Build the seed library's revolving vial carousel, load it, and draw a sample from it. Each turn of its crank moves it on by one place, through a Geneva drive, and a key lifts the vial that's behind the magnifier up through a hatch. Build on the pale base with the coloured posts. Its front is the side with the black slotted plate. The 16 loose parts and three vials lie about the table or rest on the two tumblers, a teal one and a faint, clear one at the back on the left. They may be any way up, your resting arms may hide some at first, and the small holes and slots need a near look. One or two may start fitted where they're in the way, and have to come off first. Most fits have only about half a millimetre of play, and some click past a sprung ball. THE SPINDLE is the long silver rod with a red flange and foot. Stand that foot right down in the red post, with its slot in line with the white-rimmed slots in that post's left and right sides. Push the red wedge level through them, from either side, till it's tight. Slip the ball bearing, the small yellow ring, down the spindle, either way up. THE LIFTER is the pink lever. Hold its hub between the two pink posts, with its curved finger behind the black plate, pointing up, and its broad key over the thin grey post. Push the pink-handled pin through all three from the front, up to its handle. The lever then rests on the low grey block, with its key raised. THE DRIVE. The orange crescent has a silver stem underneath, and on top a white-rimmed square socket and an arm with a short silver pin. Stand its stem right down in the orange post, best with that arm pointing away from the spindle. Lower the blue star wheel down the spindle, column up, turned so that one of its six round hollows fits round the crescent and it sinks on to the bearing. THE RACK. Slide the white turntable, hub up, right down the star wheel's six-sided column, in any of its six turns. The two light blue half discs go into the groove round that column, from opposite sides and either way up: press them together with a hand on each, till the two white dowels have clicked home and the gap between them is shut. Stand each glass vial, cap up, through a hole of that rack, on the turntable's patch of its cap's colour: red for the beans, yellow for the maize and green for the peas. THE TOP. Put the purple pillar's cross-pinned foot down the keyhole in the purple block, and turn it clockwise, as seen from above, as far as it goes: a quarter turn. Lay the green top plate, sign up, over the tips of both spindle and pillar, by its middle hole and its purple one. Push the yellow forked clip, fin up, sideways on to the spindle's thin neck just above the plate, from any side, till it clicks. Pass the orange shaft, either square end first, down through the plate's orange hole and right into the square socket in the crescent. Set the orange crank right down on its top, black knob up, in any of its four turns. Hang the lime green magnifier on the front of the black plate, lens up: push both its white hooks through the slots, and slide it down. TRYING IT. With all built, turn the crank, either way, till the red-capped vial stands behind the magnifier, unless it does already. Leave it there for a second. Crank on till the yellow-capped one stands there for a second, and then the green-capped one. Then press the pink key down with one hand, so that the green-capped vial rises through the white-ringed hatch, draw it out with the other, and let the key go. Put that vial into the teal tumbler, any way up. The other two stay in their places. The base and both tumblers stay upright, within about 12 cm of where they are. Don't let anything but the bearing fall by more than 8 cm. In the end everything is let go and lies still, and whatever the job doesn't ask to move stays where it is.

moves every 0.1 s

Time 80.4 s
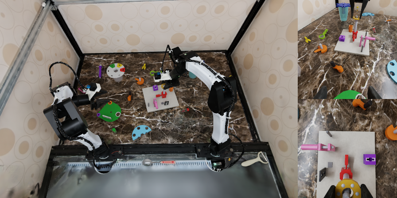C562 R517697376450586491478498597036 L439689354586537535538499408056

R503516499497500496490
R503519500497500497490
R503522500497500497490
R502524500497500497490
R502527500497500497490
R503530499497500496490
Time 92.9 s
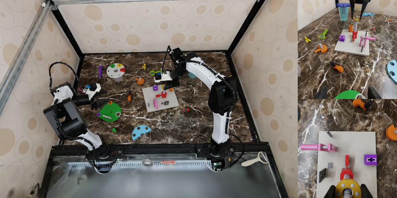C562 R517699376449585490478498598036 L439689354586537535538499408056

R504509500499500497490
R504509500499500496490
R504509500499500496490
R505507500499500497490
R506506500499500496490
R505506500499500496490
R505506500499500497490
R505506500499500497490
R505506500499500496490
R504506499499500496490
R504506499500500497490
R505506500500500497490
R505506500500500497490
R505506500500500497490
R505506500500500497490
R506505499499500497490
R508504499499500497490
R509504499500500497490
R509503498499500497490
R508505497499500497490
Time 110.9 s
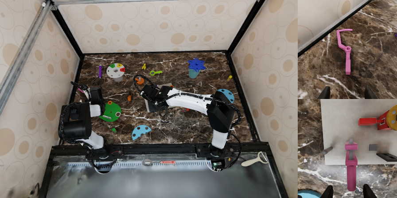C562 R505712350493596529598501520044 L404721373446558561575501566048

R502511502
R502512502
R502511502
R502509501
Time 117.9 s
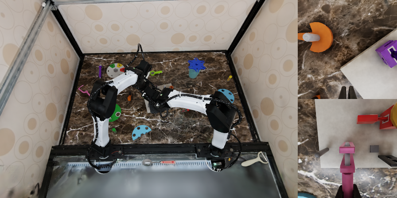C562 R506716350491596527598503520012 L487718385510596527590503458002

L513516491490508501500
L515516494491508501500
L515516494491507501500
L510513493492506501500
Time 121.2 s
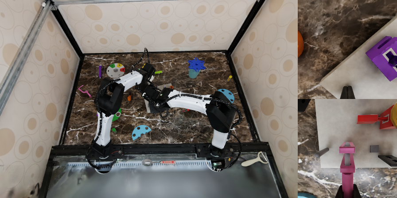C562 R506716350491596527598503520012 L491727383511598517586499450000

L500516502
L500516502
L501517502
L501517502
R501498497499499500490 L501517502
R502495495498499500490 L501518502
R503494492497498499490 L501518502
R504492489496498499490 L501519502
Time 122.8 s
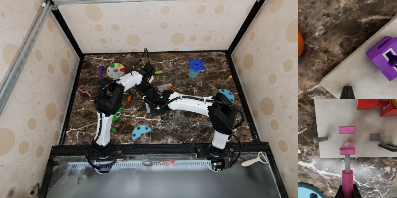C562 R507715345492597525598503520012 L491727383511598517586499450000

R506494482 L501520502
R507494480 L500521502
R508494478498497500490 L500521502
R509493476497497499490 L501521502
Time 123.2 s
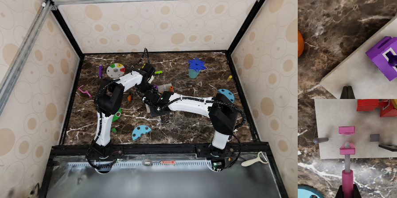C562 R507716345492596528598503519012 L491727383511598517586499450000

R509493474497497499490 L501521502
R508492475496497499490 L501521502
R508492475495496499490 L501521502
R509492476495496499490 L500521502
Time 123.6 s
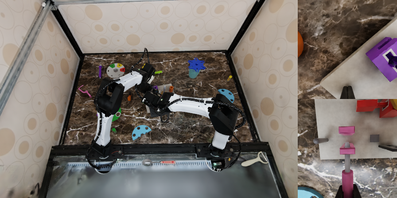C562 R507716344492595529598503518012 L491727383511598517586499449000

R509492476495496499490 L500521502
R509492476495496499490 L500521502
R509492476495496499490 L500522502
R509492476495496499490 L500522502
R509492476495496499490 L500522502
R509494476495496499490 L500522502
R508496476495496499490 L500522502
R508497476495496499490 L500522502
R508499476494496499490 L500522502
R508501476494496499490 L500522502
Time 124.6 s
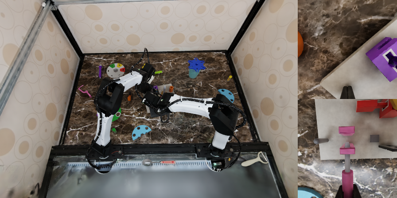C562 R507716344492595529598503518012 L491727383511598517586499449000

R507502476494496499490 L500522502
R507504479494496499490 L500522502
R505506487496497499490 L500522502
R509506493497499498490 L500522502
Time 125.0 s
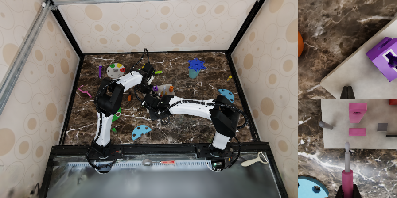C562 R506716339490596525598505521012 L491727383511598517586499449000

R510506495 L500522502
R510506495 L500522502
R511505496 L500522502
R511505496 L500522501
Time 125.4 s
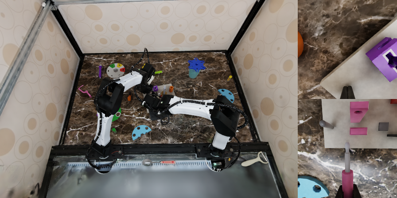C562 R506716339490596524598505521012 L491727383511598517586499449000

R511505496 L500523502
R509504497 L500523501
R506500498 L500522501
R503498499 L500522501
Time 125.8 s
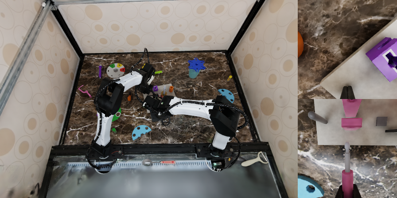C562 R508718338492597523598503522012 L491727383511598517586499449000

R502497499 L500522501
R501499499 L500522501
R502500499 L500522501
R502501499 L500522501
R502501500 L500522501
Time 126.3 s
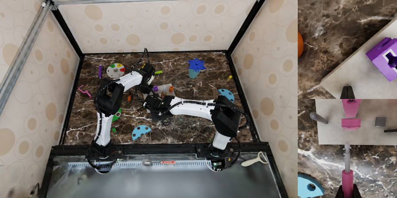C562 R508717338491597523597503522012 L491727383511598517586499449000

L500522501
L500522501
L500523501
R514496498500500502490 L500511501
R528492496500500505490 L499499501
R527490497500501505490 L499497501
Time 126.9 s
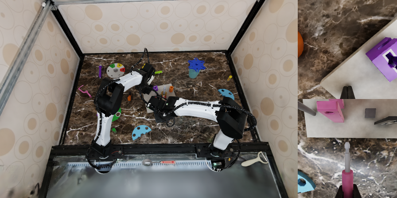C562 R515717336491597522598504522012 L491727383511598517586499449000

R525485500500501508490 L490492500502496501514
R524486500500500508490 L481488499504492501507
R534489496499500508490 L473483497506489501500
R525490498499499507490 L474483499506489501500
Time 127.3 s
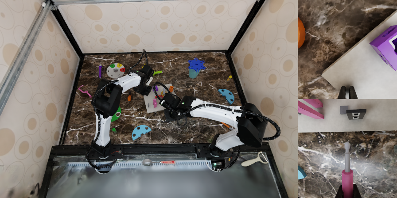C562 R526712335484596523597511519012 L488727380510598517588500452005

R524490497499498507490 L471480504509487501500
R527491496499498506490 L470477509513485500500
R535491494498498506490 L465474508515483500500
R525491495498498505490 L473474511514486499500
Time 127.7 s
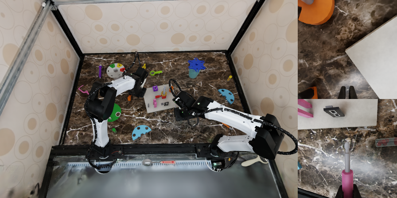C562 R536707334478595523597518518012 L479725377505597523592504462005

R524491495498497505490 L470476513516484499508
R527493494497497505490 L464479512517481500508
R526495493497497504490 L464482509515482500505
R521495494498497504490 L461481511517480500505
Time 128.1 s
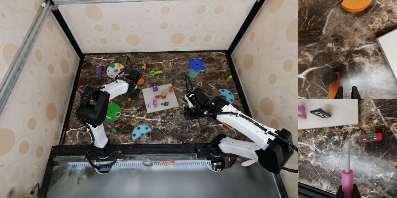C562 R546704334474594524596523516012 L470724376501595530596507473012

R514497494497496503490 L460481513520479500505
R510499494497496502490 L464483511518482500500
R504500497498497501490 L461483512519481500505
R499501497498497501490 L459482514520480500505
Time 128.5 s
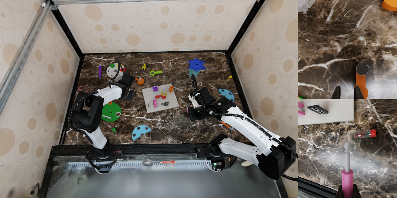C562 R550703333471593522595525518012 L458724375494591540599511491020

R497502499498498501490 L463482513518481500500
R497502500 L461481513519480500505
R497502501 L459481513521479501505
R498501501 L462483511519482501500
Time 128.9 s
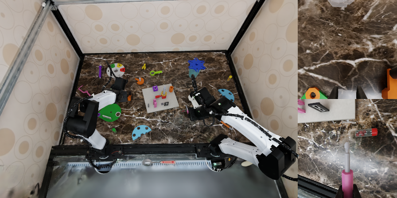C562 R550703332471593521595525519012 L449724374487587547599512506026

R498501502 L459482511520481501505
R498501502 L457480512521480501505
R498501502 L461480511519481501500
R498499502 L459480511520480501505
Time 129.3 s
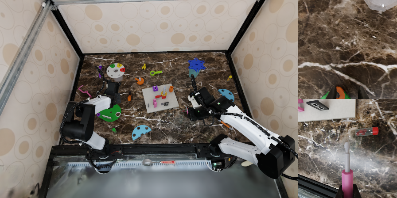C562 R550704332471594519595526519012 L437725372477582552597512523030

R498499502 L457481511521479502505
R499498502 L460483509520481502500
R499499502 L458484509520481502505
R499499502 L457484510521481502505
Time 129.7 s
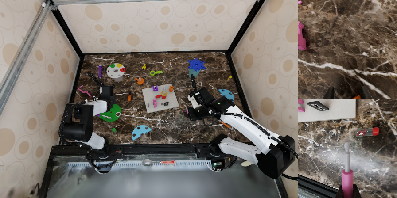C562 R549703332470594519595526519012 L425726371467576556591510540038

L459484510521482502500
L463486510520483503500
L468488511518485503500
L470490510516486502500
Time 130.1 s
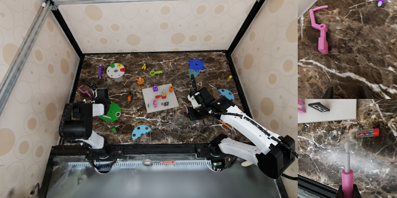C562 R549703332470593520595526519012 L416727371458569559585507553039

L473490509515487502500
L476488509514489502500
L482487509512491502500
L484487508511492502506
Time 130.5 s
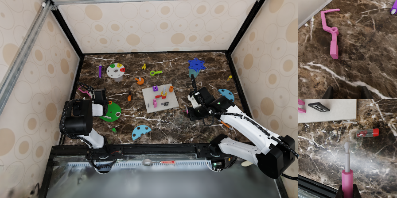C562 R549703332470593520595526519012 L411728372454566560581504558040

L484488507510492502506
L482491505509492502500
L482492503509491502500
L482491504509491502500
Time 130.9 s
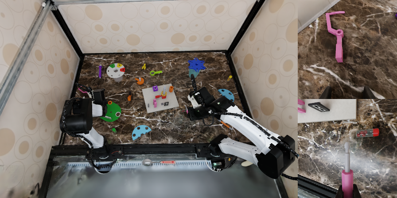C562 R549703332470593520595526519012 L409729372452564560579502561044

L485490505509492502500
L487488506509493502500
L489488505508494502500
L490488504507495502500
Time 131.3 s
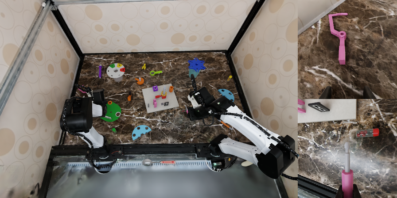C562 R549703332470593520595526519012 L408729372451563560578501563044

L490489504507495502500
L490489504506495502500
L492490504505496502500
L495493503504497501500
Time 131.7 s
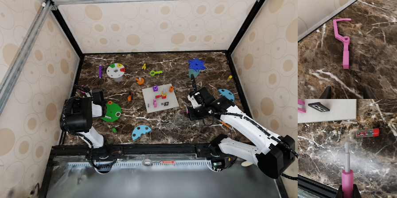C562 R549703332470593520595526519012 L406727373448560561576500565044

L497495503503498501500
L499497502
hold
hold
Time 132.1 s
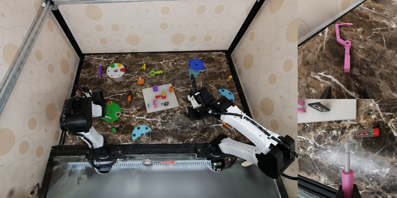C562 R549703332470593520595526519012 L405726373446558561575499567044

hold
hold
L494501508499501500495
L488502514499502500495
L487500517
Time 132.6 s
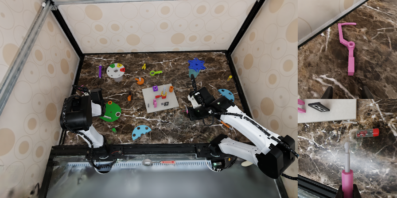C562 R549703332470593520595526519012 L402728374445559559573500568040

L490500520500504500500
L494501519501505500500
L495504518501504500500
L497503515501504500500
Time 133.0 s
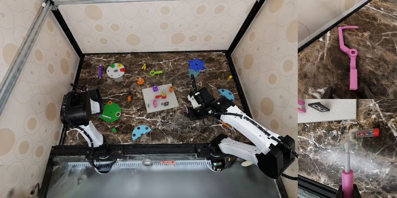C562 R549703332470593520595526519012 L399730377445559559573500568040

L498501515501504500500
L497499515502504500500
L497499515502504500500
L498502513501504500500
